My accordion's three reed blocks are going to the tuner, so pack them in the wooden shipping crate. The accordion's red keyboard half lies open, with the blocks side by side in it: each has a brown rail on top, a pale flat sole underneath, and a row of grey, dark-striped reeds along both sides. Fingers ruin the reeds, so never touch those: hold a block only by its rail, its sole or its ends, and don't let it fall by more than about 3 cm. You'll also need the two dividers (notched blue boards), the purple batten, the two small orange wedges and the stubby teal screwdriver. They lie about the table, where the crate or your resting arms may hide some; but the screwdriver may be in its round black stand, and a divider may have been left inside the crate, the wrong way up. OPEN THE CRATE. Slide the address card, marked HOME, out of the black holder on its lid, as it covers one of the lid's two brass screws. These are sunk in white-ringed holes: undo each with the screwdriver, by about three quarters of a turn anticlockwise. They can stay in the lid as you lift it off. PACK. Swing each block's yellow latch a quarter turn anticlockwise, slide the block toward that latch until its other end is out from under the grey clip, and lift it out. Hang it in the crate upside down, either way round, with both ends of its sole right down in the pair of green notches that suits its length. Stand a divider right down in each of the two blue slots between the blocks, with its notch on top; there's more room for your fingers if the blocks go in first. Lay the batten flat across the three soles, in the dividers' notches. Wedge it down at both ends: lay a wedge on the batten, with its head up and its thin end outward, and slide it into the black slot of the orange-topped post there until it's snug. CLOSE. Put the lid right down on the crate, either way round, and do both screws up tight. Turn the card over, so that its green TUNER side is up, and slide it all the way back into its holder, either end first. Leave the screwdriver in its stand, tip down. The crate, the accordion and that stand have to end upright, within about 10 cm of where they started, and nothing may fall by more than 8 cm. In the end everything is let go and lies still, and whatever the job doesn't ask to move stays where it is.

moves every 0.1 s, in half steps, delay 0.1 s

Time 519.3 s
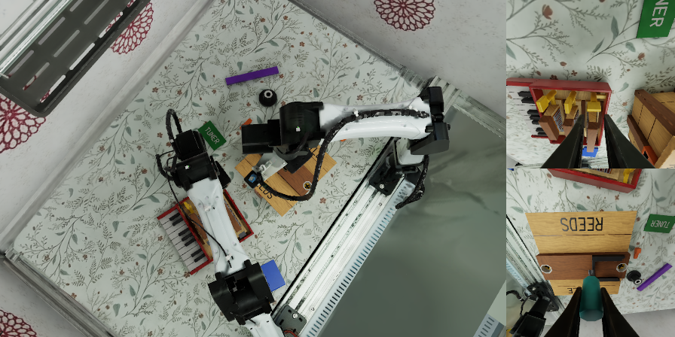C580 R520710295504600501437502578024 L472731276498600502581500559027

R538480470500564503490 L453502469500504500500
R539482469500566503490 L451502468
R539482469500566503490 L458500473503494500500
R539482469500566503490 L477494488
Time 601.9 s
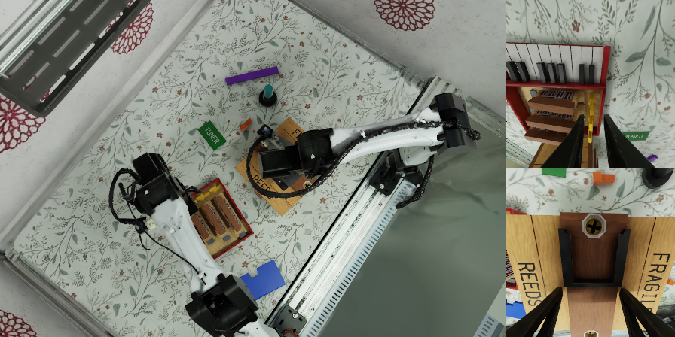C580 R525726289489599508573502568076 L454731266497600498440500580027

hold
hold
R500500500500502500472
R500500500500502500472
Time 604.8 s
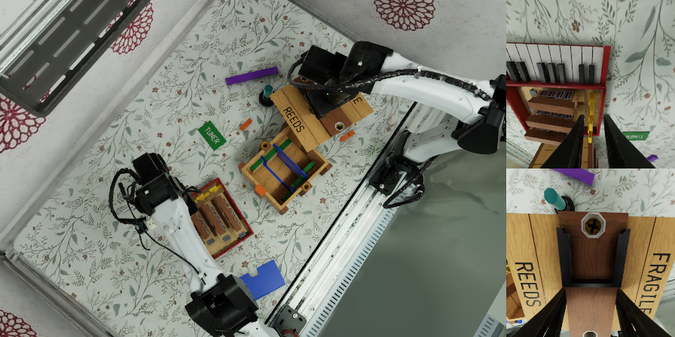C580 R549713328494599508586501551062 L454731266497600498440500580027

R537502558505498506490
R528514557507498508490
R521524556508496509490
R517524551509496508490
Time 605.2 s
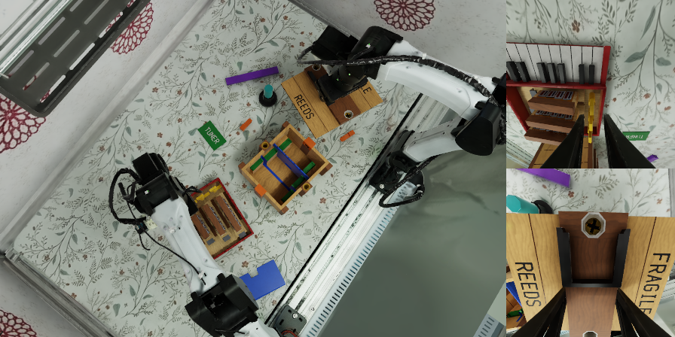C580 R557718337496600507588500548062 L454731266497600498440500580027

R511534546511496509490
R505544543511496509490
R501548538511496509490
R496546535509496508490
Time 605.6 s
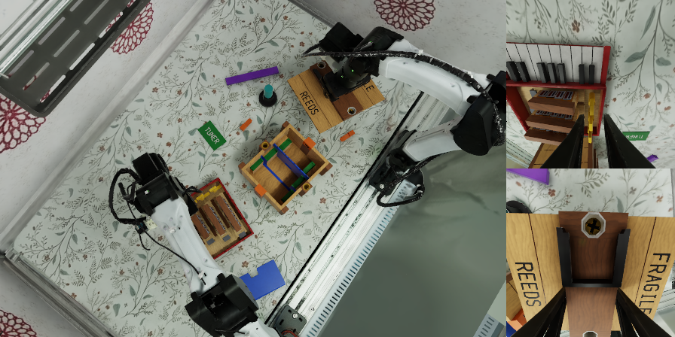C580 R562727342496600507589500546062 L454731266497600498440500580027

R488538532511496509490
R487534527511496509490
R487526525509496508490
R487518522509498508490
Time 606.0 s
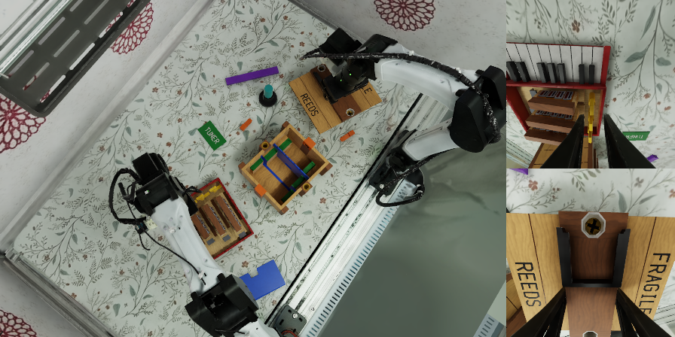C580 R563736345496600507589501546062 L454731266497600498440500580027

R486508520509498508490
R489504518507498508490
R490504516505498506490
R489506515507498505490
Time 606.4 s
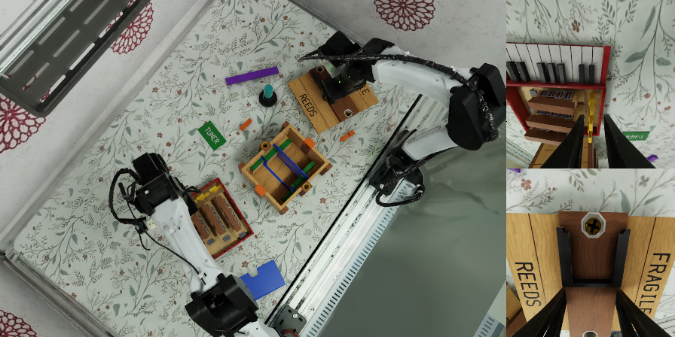C580 R563740346494599508589501546062 L454731266497600498440500580027

R491508511507498505490
R491508511507498505490
R489504512507496505490
R489498512505496503490
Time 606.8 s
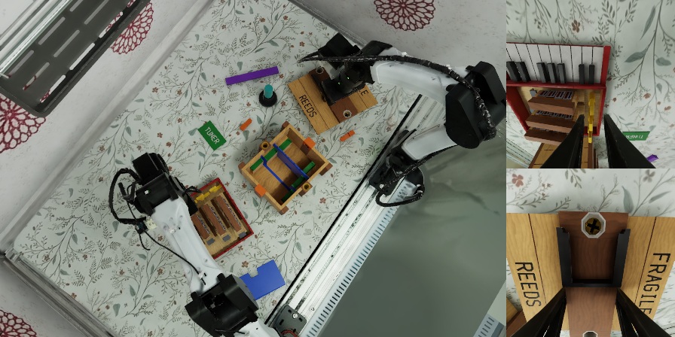C580 R563743346494599508589501546062 L454731266497600498440500580027

R489492512505498503490
R491490511505498503490
R491488511505498503490
R491488511507498505490
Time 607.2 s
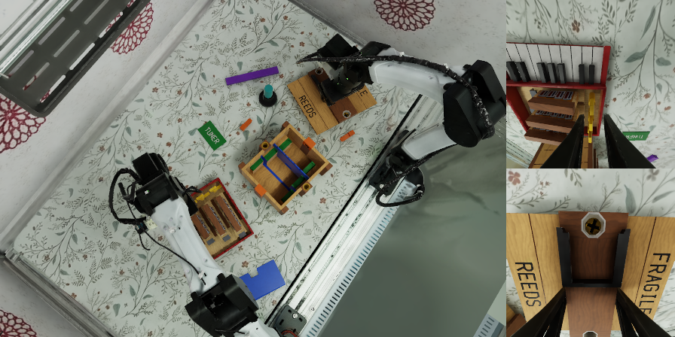C580 R563744346494599508589501547062 L454731266497600498440500580027

R491488511505498503490
R492488509505498503490
R494490508
R495490507
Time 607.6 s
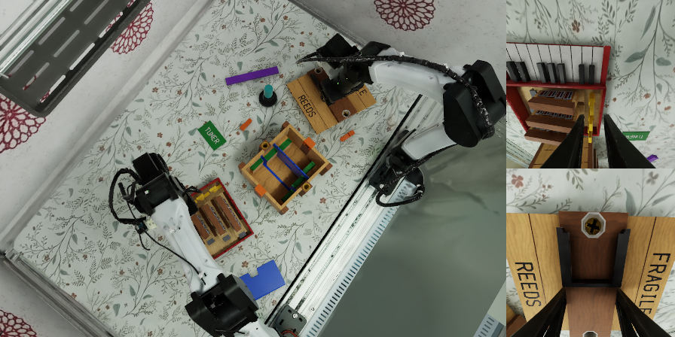C580 R562744347493599509588502547062 L454731266497600498440500580027

R495490507
R494490505
R495490504
R495492504
R498496501
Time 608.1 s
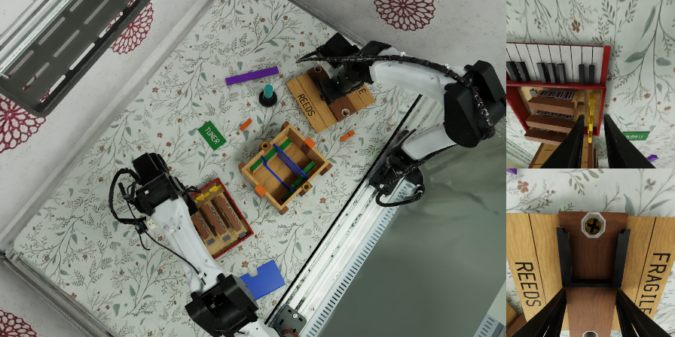C580 R562743347492599510588502548062 L454731266497600498440500580027

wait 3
R502510499
R502518499
R502520499
R505526496
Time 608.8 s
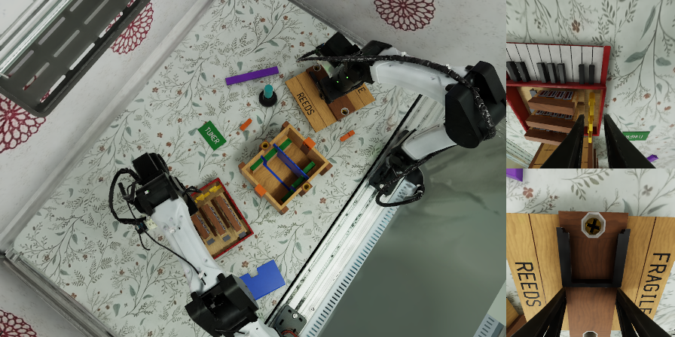C580 R561742348491599512588502548062 L454731266497600498440500580027

R508532491
R511538488493500495490
R511536488493500495490
R509536489495500494490
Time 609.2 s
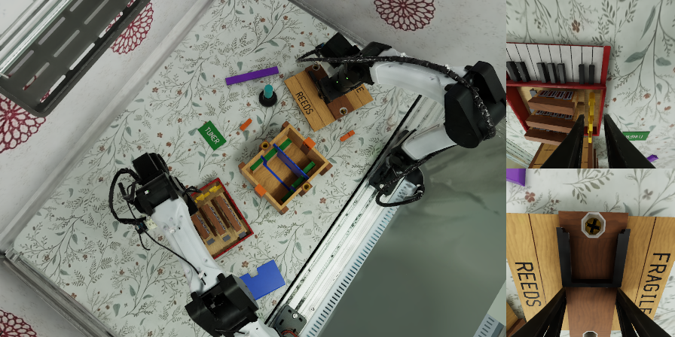C580 R560743349490599513588503548062 L454731266497600498440500580027

R511536488495500494490
R511534488495500494490
R514530488493500495490
R512528490493500495490
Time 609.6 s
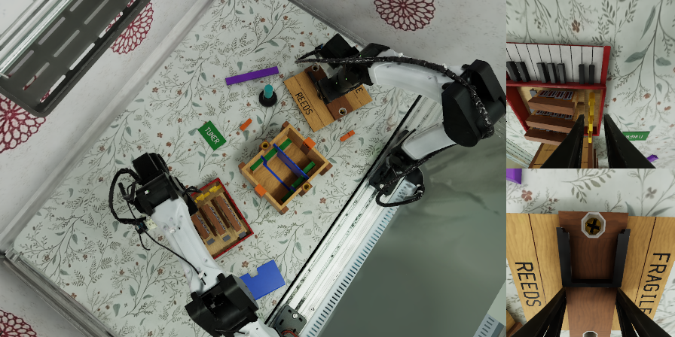C580 R560745349490599513588503548062 L454731266497600498440500580027

R512526487493500495490
R512526487495500494490
R512526487493500492490
R511524488495500494490
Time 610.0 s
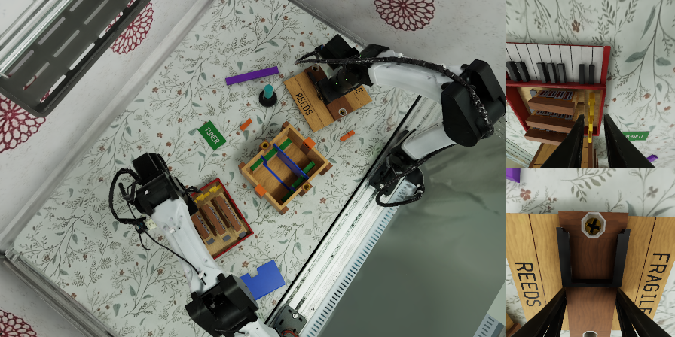C580 R560746349490599512588503548062 L454731266497600498440500580027

R508514493
R505506496
hold
hold
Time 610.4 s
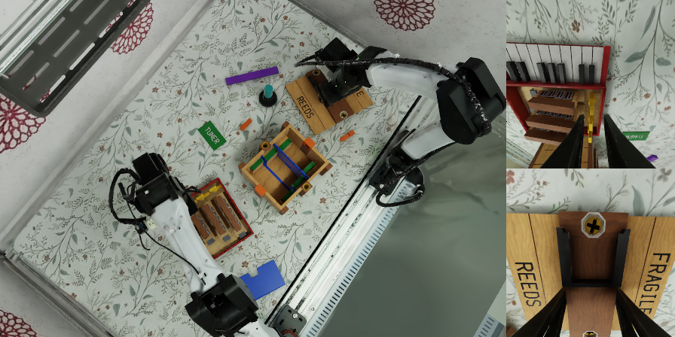C580 R562748347492599511588502548062 L454731266497600498440500580027

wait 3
R502500499499500498519
R502500499499500498519
R502500499499500498514
hold
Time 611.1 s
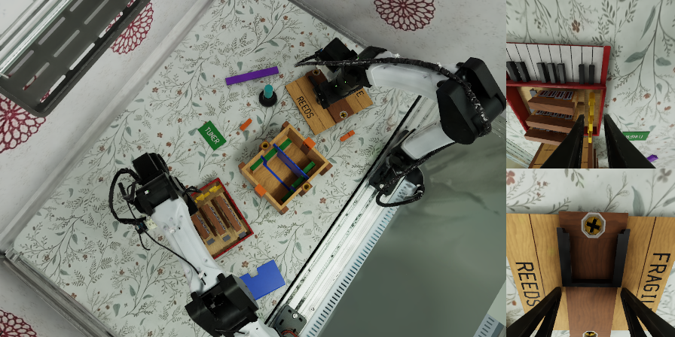C580 R561748348492599511588502548079 L454731266497600498440500580027

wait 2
R502478499
R502458496
R489424478500498500493
R477396461501496502493
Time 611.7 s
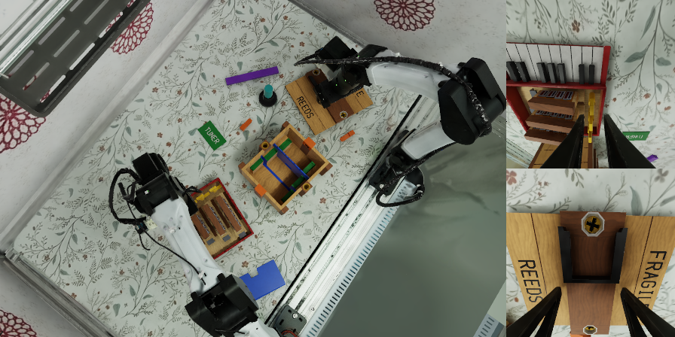C580 R561745347493599510588502548078 L454731266497600498440500580027

R460390432500492500485
R454398413497492497489
R462428406495494494486
R471450414493500492491
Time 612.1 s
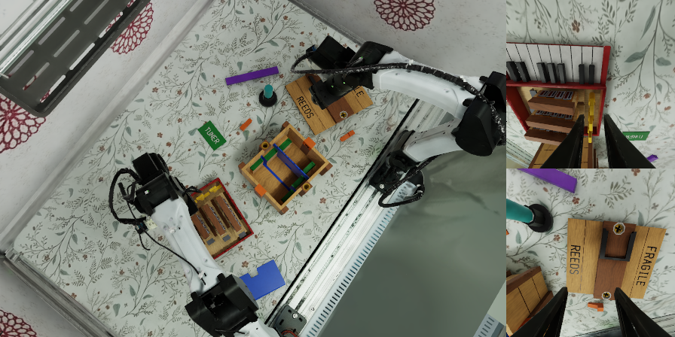C580 R551729339488599512583504556060 L454731266497600498440500580027

R477462425496502493495
R485470449498506494500
R480478452499504496492
R473486447499502496492
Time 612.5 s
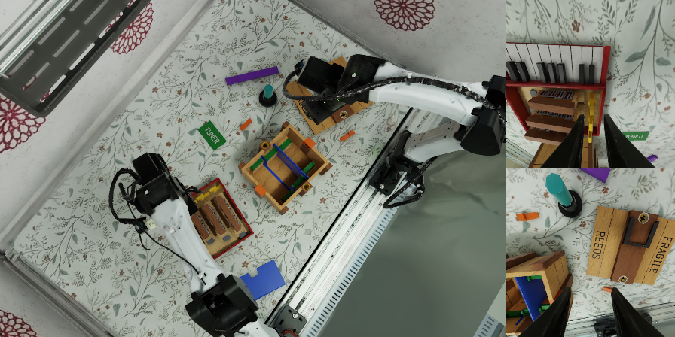C580 R546723327489599509580504560052 L454731266497600498440500580027

R461488436500498497500
R467492449
R467496452502502499493
R464500449503502497493
